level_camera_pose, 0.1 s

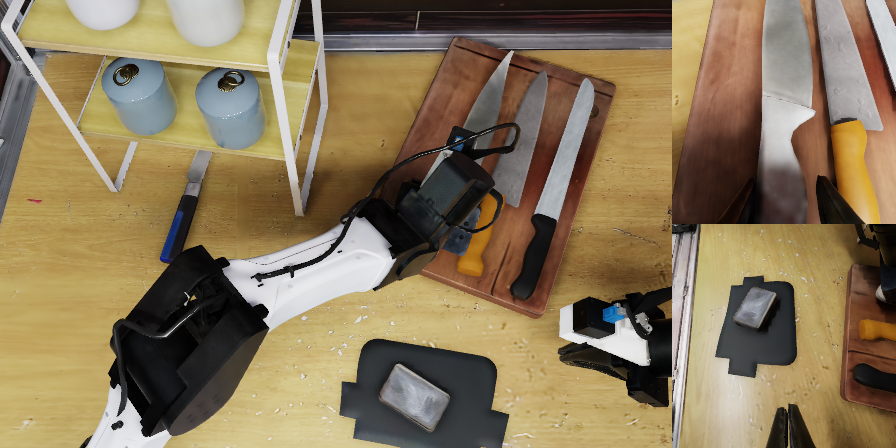R 232 729 195, -71 69 12, 18 2 98, 0. L 118 797 424, 31 71 63, 90 -2 -43, 38. Camera 855, -3 90 44, 100 4 0
R558682299429569512518502598000 L529699356531571563590498457038

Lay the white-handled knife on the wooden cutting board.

L528705356530573562591499457000
